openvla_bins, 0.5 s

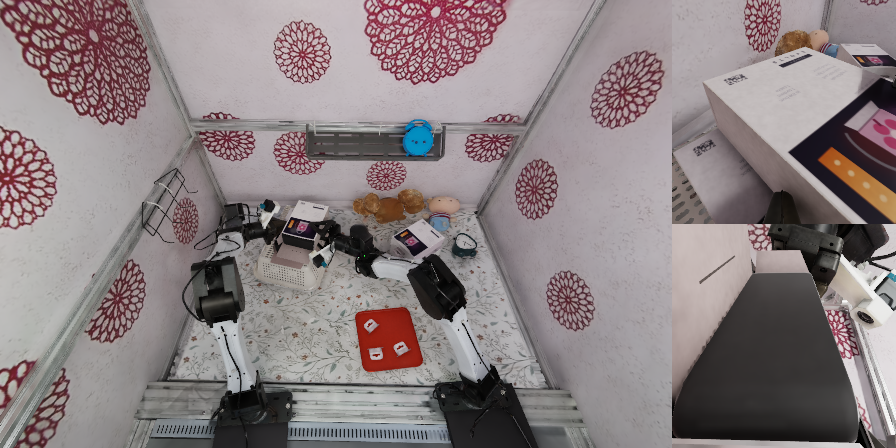R -76 28 963, -89 -33 32, -3 -66 -75, 70. L -178 3 995, 83 -17 52, 50 64 -59, 0. Camera 937, 0 -65 -76

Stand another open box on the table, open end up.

128 128 127 128 128 128 120 128 128 128 128 128 128 0
